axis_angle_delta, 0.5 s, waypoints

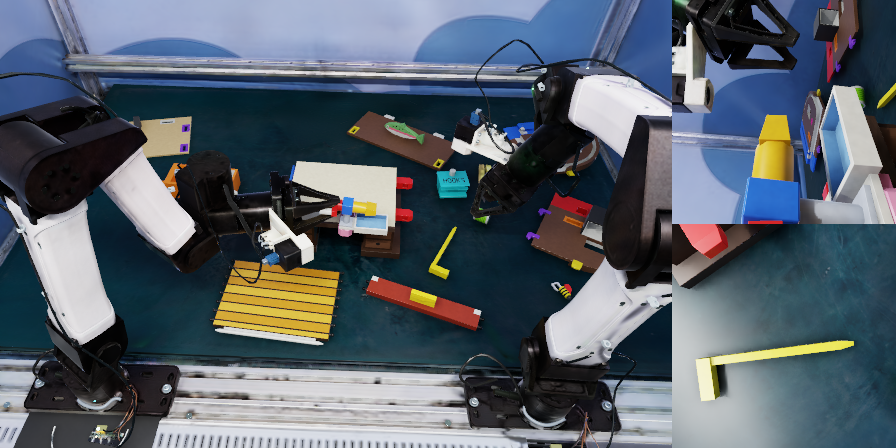R 275 -249 124, 15 39 -91, 81 -58 -12, 45. L 243 -5 139, 19 -98 -3, -10 1 -99, 17. Camera -296 -34 686, 67 3 -74, 4 -100 0

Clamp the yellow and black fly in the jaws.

right position: -5.6 -11.4 -4.2; rotation: -0.47 0.35 -0.81 33.4; gripper: 4.5
left position: 0.0 0.0 0.0; gripper: 0.0
